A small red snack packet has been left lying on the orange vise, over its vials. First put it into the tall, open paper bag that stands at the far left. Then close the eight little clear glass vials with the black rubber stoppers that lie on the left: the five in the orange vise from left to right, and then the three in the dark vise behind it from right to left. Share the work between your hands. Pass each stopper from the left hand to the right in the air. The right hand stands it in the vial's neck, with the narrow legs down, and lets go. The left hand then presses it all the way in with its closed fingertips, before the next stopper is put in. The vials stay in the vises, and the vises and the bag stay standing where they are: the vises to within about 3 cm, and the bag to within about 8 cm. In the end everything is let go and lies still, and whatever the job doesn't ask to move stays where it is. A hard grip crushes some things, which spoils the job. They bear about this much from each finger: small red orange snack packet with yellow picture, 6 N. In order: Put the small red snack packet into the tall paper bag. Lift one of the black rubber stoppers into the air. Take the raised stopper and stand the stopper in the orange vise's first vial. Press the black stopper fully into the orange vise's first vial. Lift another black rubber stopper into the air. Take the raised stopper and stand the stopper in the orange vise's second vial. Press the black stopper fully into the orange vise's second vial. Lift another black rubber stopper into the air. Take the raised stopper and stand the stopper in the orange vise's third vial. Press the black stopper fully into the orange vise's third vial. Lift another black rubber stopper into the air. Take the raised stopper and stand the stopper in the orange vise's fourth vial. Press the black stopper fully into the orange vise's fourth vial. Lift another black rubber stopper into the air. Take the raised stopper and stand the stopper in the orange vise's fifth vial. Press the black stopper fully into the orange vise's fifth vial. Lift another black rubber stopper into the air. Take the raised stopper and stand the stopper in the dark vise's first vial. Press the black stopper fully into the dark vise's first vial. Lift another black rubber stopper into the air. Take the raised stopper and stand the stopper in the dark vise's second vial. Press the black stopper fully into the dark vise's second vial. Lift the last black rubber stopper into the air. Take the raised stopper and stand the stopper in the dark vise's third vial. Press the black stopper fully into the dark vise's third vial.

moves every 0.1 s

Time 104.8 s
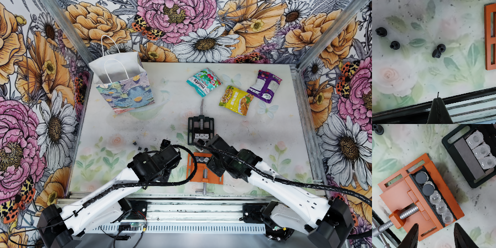C571 R521707283477595519561499579042 L468707272500599513595504469000

R531493489501499505500 L531497511499499497500
R528490490502499506500 L532494513500498496500
R529492489502498506500 L533495512499497497500
R538493485503498507500 L538497513498498498500
R529492488502498506500 L530498509498498498500
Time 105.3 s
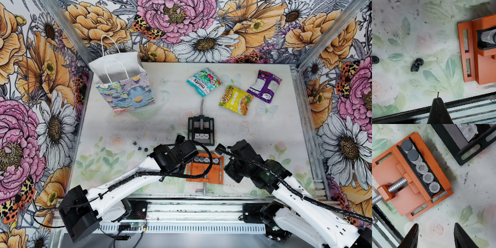C571 R536704279472593525563499578042 L482707277501599510595502468000

R527492486502497506500 L529497509498498498500
R529494485501497506500 L531496510498498498500
R537495481501497506500 L537497512498498499500
R528495484501497505500 L527499507498498500500
R511497487500494503500 L527500506497498501500
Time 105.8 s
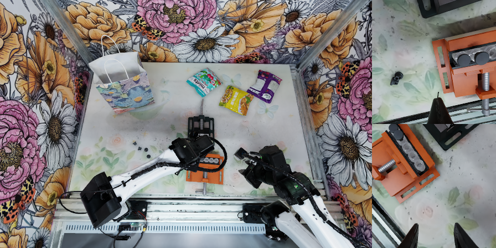C571 R549701276467589531565498576042 L494708281502600508595500468000

R499501490498493502500 L528499507496498501500
R497501493497495502500 L532499509496498500500
R497501495497497502500 L522500505496498501500
R498500495498498502500 L514503502496499502500
R498499496498499502500 L511504502496499502500
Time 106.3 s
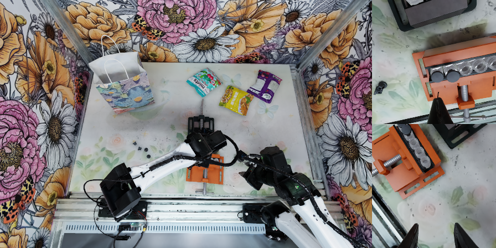C571 R549701274465590528561499579042 L505710284502600505595499469000

R498499497 L511506503497499502500
R499499498 L510507502497499501500
L508505501497499501500
L507503501
L508502503
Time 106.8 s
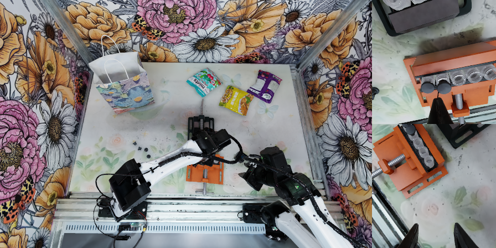C571 R548702273464590526560501580042 L509713285501600502595499469000

L507503502
L508503502
L506502501
L504500501
L503499501
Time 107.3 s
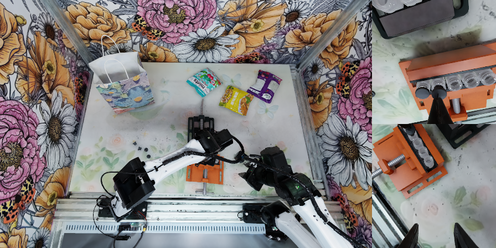C571 R549701273464589526561501580042 L510714285501600502595500469000

L502498502
L502498502
L502499501
hold
hold
hold
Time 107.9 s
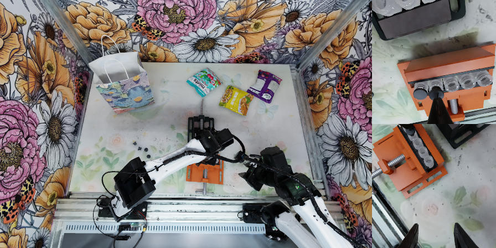C571 R549701273464589526561501580042 L511714286502600502595499470000

hold
hold
hold
hold
hold
L500501501499500501500
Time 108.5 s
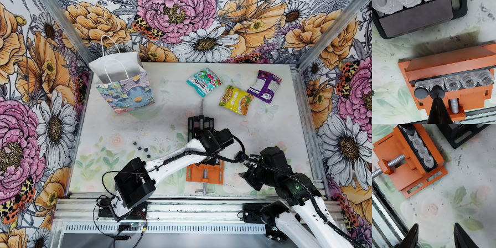C571 R549701273464589526561501580042 L511714285501600501595499470000

L501503501
L500505501
L499506499499500502500
L499505499
L499505499
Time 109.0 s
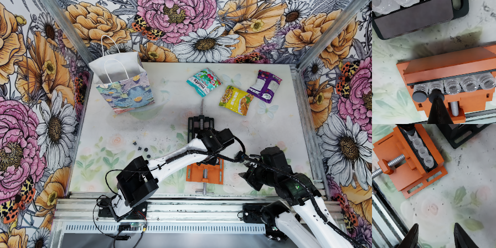C571 R549701273464589526561501580042 L511715285499600500595501470000

L499506500499500501500
L499506500499500502500
L500513500
L500517500
L500521500
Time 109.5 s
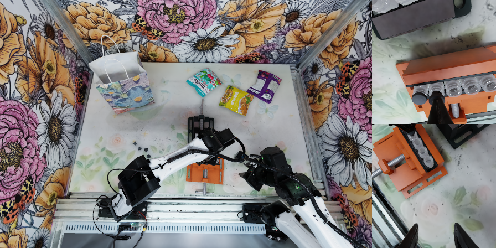C571 R549701273464589526561501580042 L511716285498600499595501470000

L499521500
L499524500
L498527500
L498529499
L498531499
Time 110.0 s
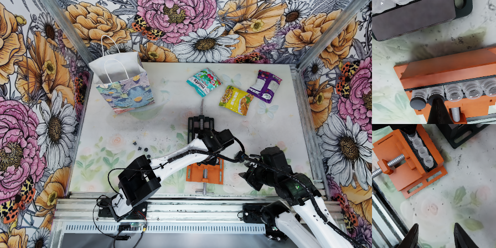C571 R549701273464589526561501580042 L511718285499600500595501470000

L498530499
L497532499
L497532499
L497532499
L497532499
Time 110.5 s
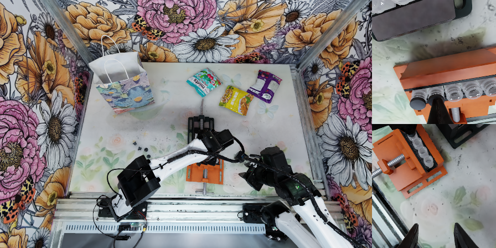C571 R549701273464589526561501580042 L511718285500600500595500470000

L497532499
L497532499498500503500
L497532499498500503500
L497532499498500503500
L498532498
L498510498498500503500
L498488498
L485483503500494502500
L472479507503487500500
L466481506504486500500
L459482510506484499500
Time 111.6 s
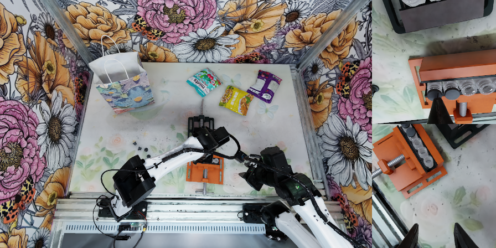C571 R549701273464589527561501580042 L505715286498600499598502479000

L458485513508484499500
L453492513508483499500
L468494513508488499500
L469494514509488498528
L468494515510487497528
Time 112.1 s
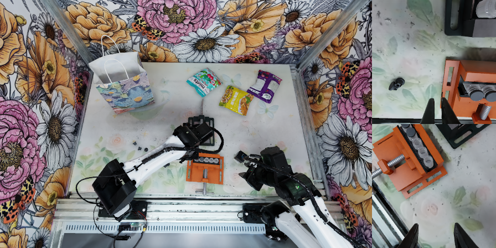C571 R549701273464589527561501580042 L491713289497600503600503497018

L457495515510485498518
L468493515509488498500
L469493515510488498500
L467496515510488498500
L456497514509485499500
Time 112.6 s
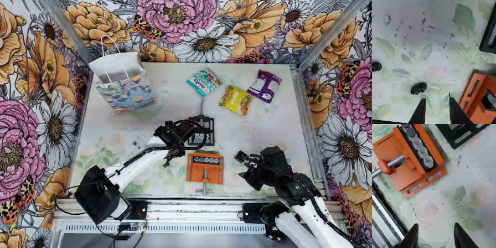C571 R549701273464589527561501580042 L477713293497600507599502514027

L467495514509488499500
L468494514510489499500
L466496513509488499500
L456497513509486499500
L466496513509489500500
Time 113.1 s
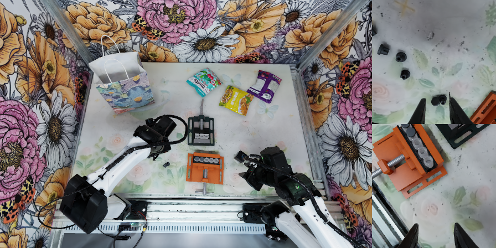C571 R549701273464589527561501580042 L462713297496599512595500533027

L467496512509490500500
L465497513509489500500
L456498513509486500500
L466497511509490501500
L467496511509491501500
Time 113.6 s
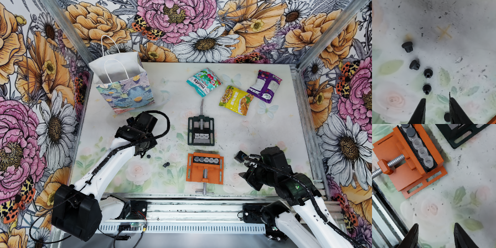C571 R549701273464589527561501580042 L449713300494598517587497549027

L464498512509490501500
L457499513509488501500
L467498510508491501500
L480506508508494501500
L488514507508494502500
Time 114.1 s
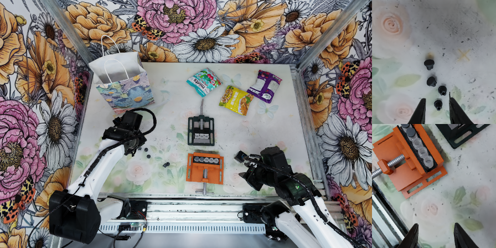C571 R549701273464589527561501580042 L438715303492598519580495560027

L489518505508493502500
L489516507508492502500
L489512509508492501500
L490510510508493501500
L490510508507494502500
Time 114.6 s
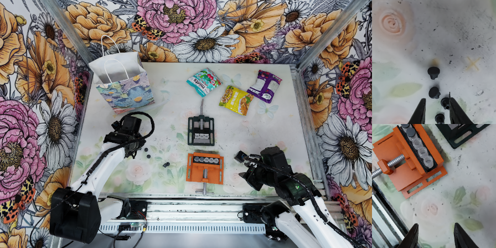C571 R549701273464589527561501580042 L436721303491597523575492565027

L492509506505495502500
L493508505503496503500
L493509504501497503500
L493510503500498503500
L494507503501498503500
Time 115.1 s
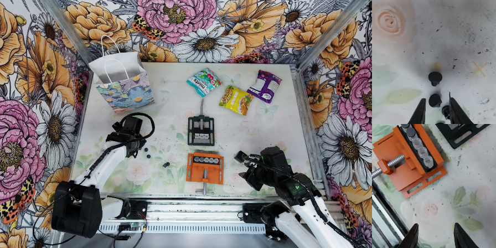C571 R549701273464589527561501580042 L436724304490597521574493567027

L494503504502498503500
L494500504503498502500
L494499504503499502500
L494499504503499502500
L494499504503499502500
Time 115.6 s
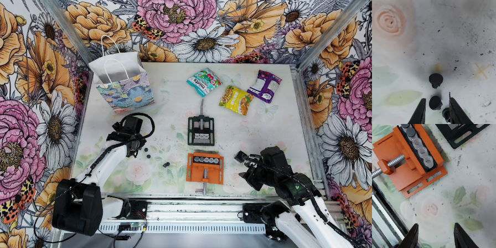C571 R549701273464589527561501580042 L435725304489597521573494568027

L495499503503499502500
L496500501
L498500499
L498499499
L499498500
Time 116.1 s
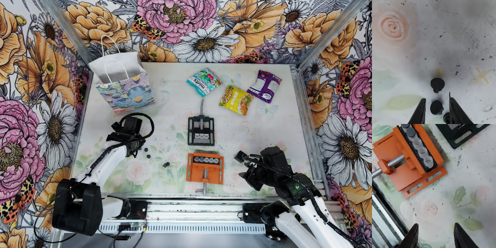C571 R549701273464589527561501580042 L434725305487597522573494568027

L500498500
hold
hold
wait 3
L501506500497500501500
L502510500496501501500
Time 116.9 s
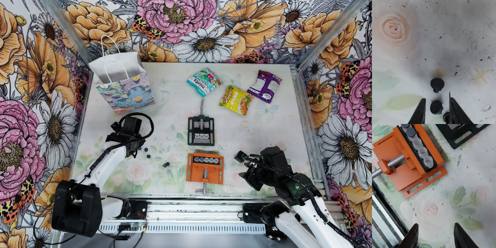C571 R549701273464589527561501580042 L434725305487597523573494568027

L502512501495501501500
L502513501494501501500
L502511503495500501500
L502509504496501501500
L503506506
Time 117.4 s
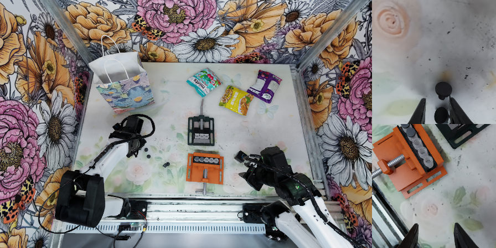C571 R549701273464589527561501580042 L434729303486598516573499569027

L502506506498500500500
L502506506497500501500
L502505506
L503503505
L502501504
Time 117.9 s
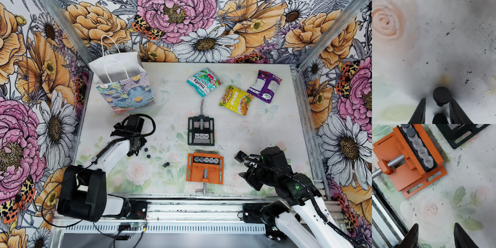C571 R549701273464589527561501580042 L434731304485598515573501569027

L502501504
L502501504
L502501504
L501501503
hold
hold
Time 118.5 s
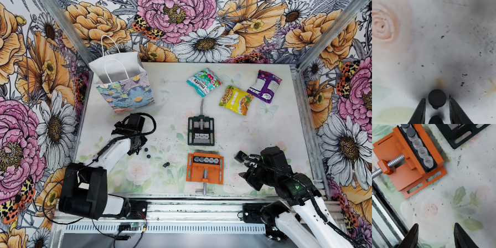C571 R549701273464589527561501580042 L434731305485598515573501569027

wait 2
L501500498
L501500497499501500500
L501500497
L500500498
hold
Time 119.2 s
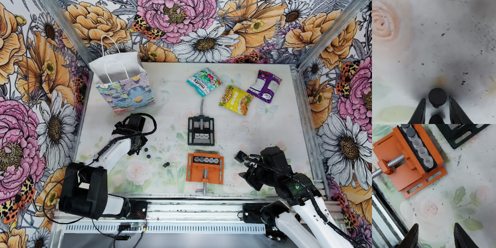C571 R549701273464589527561501580042 L435731305485598514573502568027

hold
L500500499500501499480
L500500499500501499480
L500500499500500499491
hold
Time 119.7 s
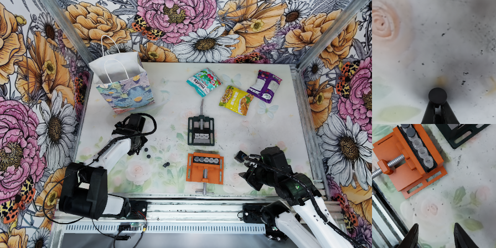C571 R549701273464589527561501580042 L434731305485598514573502568008

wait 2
L501489499
L501478499
L502467499503506504500
L503459502508512509500
R492497504495503501500 L510464498509517513500
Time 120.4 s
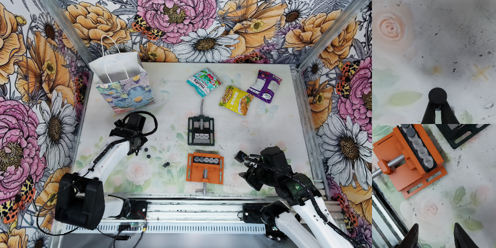C571 R549701273464589527561501579042 L436723305483597519578501563008

R484494508490506503500 L516471494510518516500
R478491511486510504500 L520480492510517517500
R475494509483511504500 L521486491510516518500
R475494506482512505500 L520490490511515519500
R475492504482512505500 L520490491512514519500
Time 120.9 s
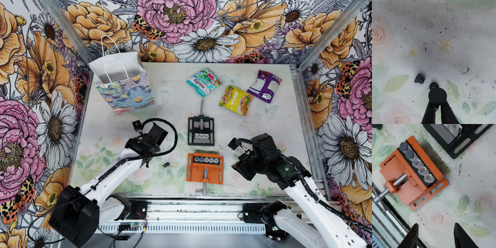C571 R541697280463591518569514571042 L449716300475590536592511537008

R475493503480513505500 L520488492513513518500
R475494502479512505500 L520486494514512517500
R476495501479512505500 L520486495515512517500
R476494500479512504500 L521487495515513517500
R475494499478512504500 L522488496515513517500
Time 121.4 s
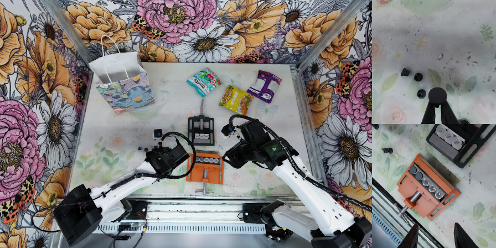C571 R531694286460591506577530556042 L462713295471578555596525515008

R475494499478512504500 L523486497515513517500
R475495498477512504500 L525484498516513516500
R476495498477512504500 L528482499516514516500
R475494498477511504500 L528482499516514515500
R475494498477511504500 L529482498516515516500
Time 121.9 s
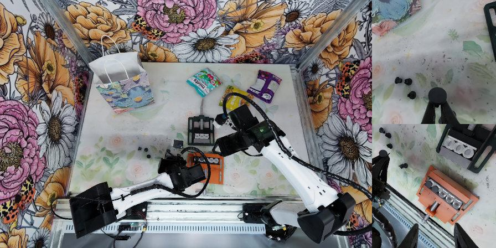C571 R521690292454589494582545536042 L474711291473564572591541497008

R475494497476511503500 L529482498516516516500
R475495497476511503500 L530482497516516516500
R475495497476511503500 L530482497514513514500
R475495496476511503500 L531482497513510512500
R475499493476511503500 L531482497510506508500
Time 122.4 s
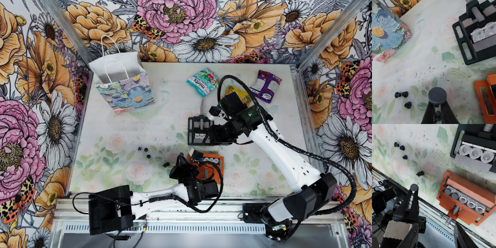C571 R512687297447583484582555514042 L488707287480551584582555486008

R476504490477511503500 L527483497507502506500
R482507487480508502500 L518486499506500503500
R485509486482507502500 L511485503505499503500
R487510488485506502500 L506486505504499503500
R488512488486505502500 L507485507504499503500
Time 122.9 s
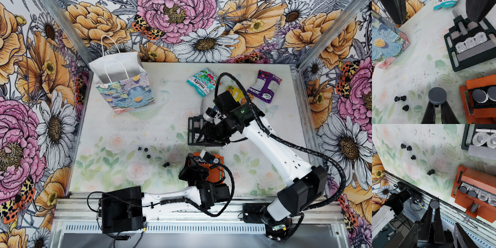C571 R506687296442578477581559496042 L496702286481549585581556485008

R490515487487504501500 L507487506504499503500
R492516487488503500500 L506489506504499503500
R493515489489502500500 L503492505504499503500
R493514489490500499500 L501494505504499503500
R493516489491499498500 L499495505504499503500
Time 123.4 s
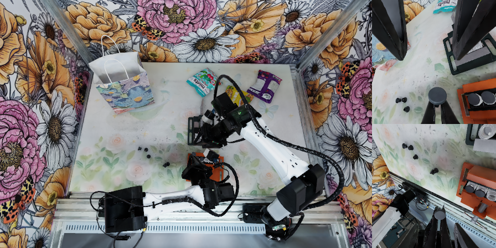C571 R504689295440575474579560489042 L499700287481549585581557485008

R493517487491498498500 L499496504504499502500
R494515488492498498500 L499496505504499502500
R496512489493498498500 L500496505504499502500
R498511490493499498500 L500497504504500501500
R498510490494499499500 L499498503
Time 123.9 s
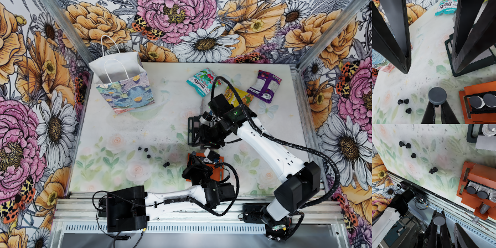C571 R502691294441575472580559489042 L499699287480546587580559487008

R499509490494499499500 L499499502
R499509490494499499500
R499508491494499499500
R500507493495499499500
R501504496497500499500 L499502500
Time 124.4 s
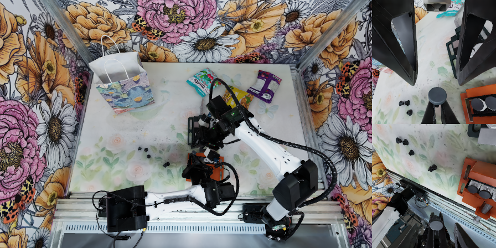C571 R502693292441574468580558487042 L499698288480545587580559488008

R501501497
hold
hold
hold
hold
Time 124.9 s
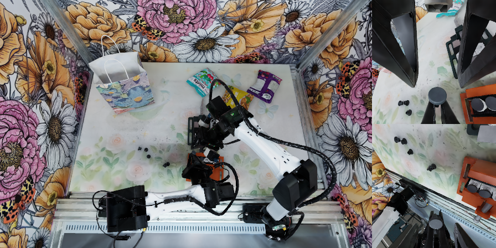C571 R502693292441574468580558486042 L499699288480545587580559488008

hold
R500499496496496500500
R500500492492492501500
R500500494493493501500
R498500496496494501500
R498499497498496501500
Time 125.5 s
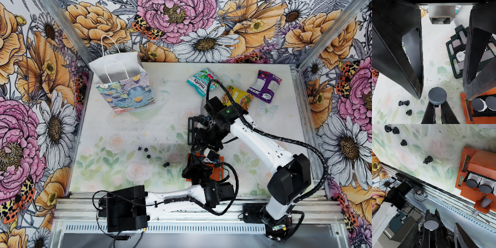C571 R502695289444572459582556485042 L499699288480545587580559488008

R495499499500496501500
R493502500500497501500
R494502500500497501500
R495501501
R496499503
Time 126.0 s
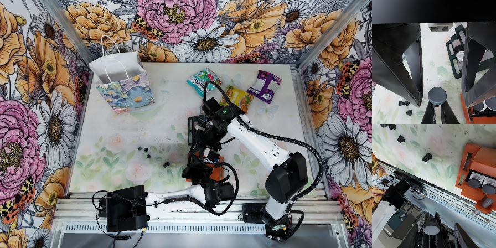C571 R501696288445571456582555486042 L499699288480545587580559488008

R497498503
R497498504
R497498504
R497498504
R497498503
R499499501
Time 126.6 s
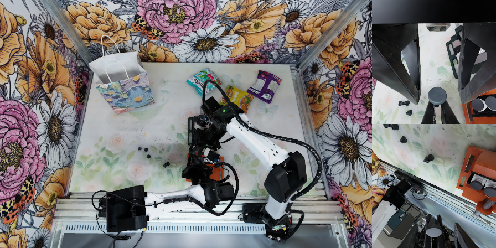C571 R500696289445571456582556488042 L499699288480545587580559488008

hold
hold
hold
R500500500500500500472
R500500500500500499472
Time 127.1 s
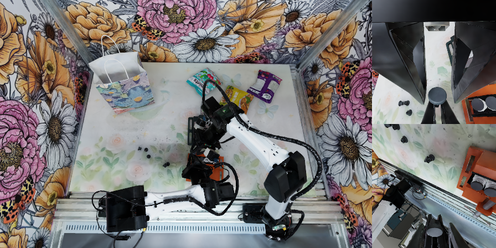C571 R500696289444571456582557488024 L499699288480545587580559488008

R500500500500500499485
R501501500500500499495
R501501500500500499495
R501501500500500499495
R501501500500500499505 L500500499499500501512
L500500499500500501512
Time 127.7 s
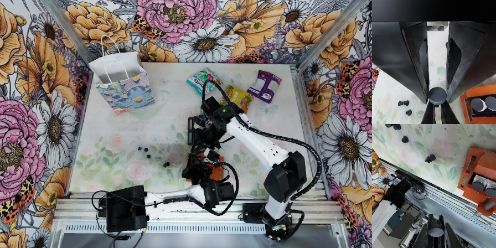C571 R499696289444571456581557488020 L499699288480545587580559488009

L500500499500500500511
L500500499500500501509
R501501500500500499490 L500500500500500501509
R501500500500500499493 L500500500500500501509
R504498501500500499494 L498500490500500500509
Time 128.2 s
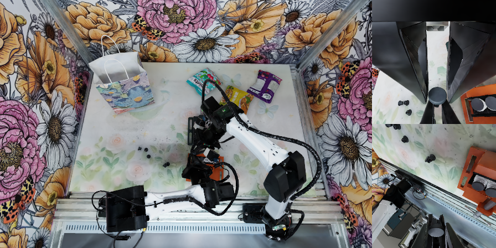C571 R499696289445571456582557489021 L498699288480545587580559488010

R506495503500500499494 L496501480500500501509
R511499502505495497490 L494502472492499497509
R514504502511489495490 L493504468485498495509
R516510504516484494500 L488505471479496491500
R517513502518481493500 L484504475476495488500
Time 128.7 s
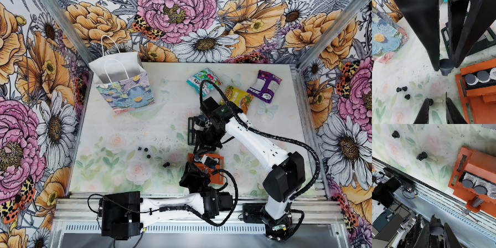C571 R503697288454577456586552502017 L496699278482556581583553481019

R517514502519480493500 L478506482475495487481
R516514500520479493507 L473511487474496489481
R516513500520478493500 L473515491473497490494
R518513500520478493500 L479515492473499489500
R517510501522478494500 L483514492473500487500
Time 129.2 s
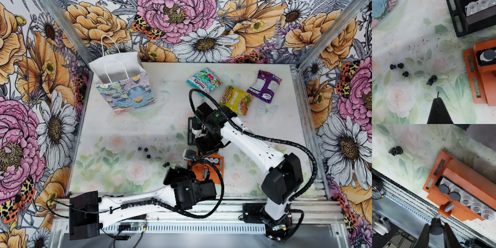C571 R509704286475589462586538533017 L483700275485580558591534476000

R517507502523479495500 L485514491473501487500
R515506504524478495500 L485513491474502486500
R513506506524479495500 L486513490474503486500
R510509508523480496500 L488512490475503486500
R508509509521482496500 L493510491477504486500
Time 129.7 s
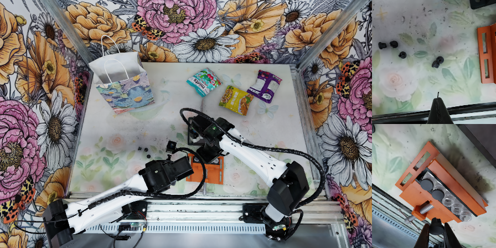C571 R514709284493597478576519562017 L471703274495595530596513475000

R505507510518485498500 L498509492481505488500
R502506511518485499500 L504507492488506491500
R501505510517486499500 L508505494493506494500
R500504509516487499500 L509503495496505495500
R498500509513491501500 L508502498498503496500
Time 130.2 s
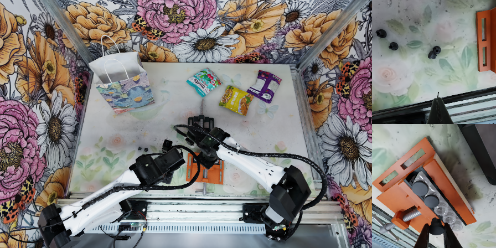C571 R516714284503600492564505577017 L470704272502599517596503471000

R498500509510495502500 L506502500499502497500
R497500509507497502500 L506502501500501497500
R497502507504498502500 L505502502
R497502506503499502500 L505501502
R497502505503499502500 L504500503
